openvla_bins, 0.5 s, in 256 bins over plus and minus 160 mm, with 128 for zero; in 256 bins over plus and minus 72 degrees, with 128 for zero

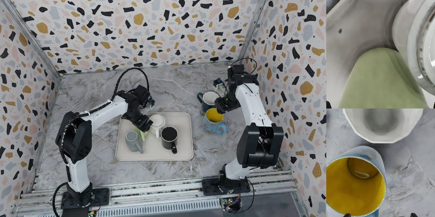R 278 2 914, -1 39 92, 92 -35 16, 54. L -113 76 989, 11 45 89, 78 52 -36, 95. Camera 943, -2 -54 -84

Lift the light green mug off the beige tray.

128 128 127 129 128 127 146 128 128 128 128 128 128 255
